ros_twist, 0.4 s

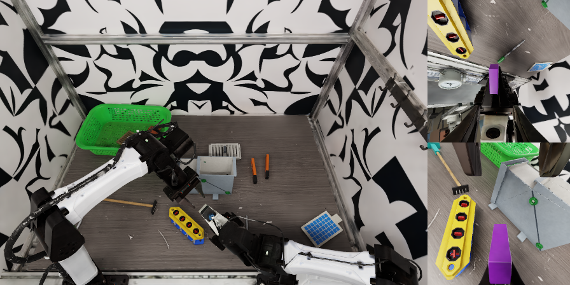R 176 -63 129, 70 51 -50, 69 -68 27, 8. L 202 -15 210, -25 -53 -81, 66 -70 25, 36. Camera -108 -57 884, 62 -1 -79, -1 -100 1

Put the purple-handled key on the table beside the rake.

right_twist: {linear: {x: -0.001, y: -0.001, z: 0.000}, angular: {x: 0.01, y: 0.01, z: 0.01}}
right_gripper: {position: 0.000}
left_twist: {linear: {x: 0.000, y: 0.000, z: 0.000}, angular: {x: 0.00, y: 0.00, z: 0.00}}
left_gripper: {position: 0.036}
